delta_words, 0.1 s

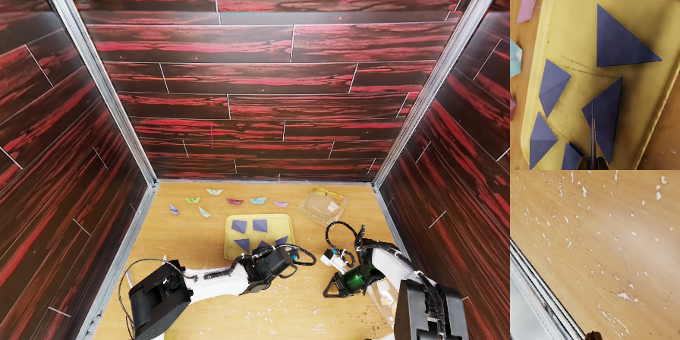R 226 806 227, -69 70 -17, 66 71 24, 0. L 35 809 368, 12 66 74, 29 69 -66, 2. Camera 888, -1 71 70, 100 1 0

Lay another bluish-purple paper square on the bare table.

R left 20 up 1 away 16 tipaway 1 ccw 2 tipleft 1 L left 10 up 9 near 37 cw 6 tipright 2 close 2
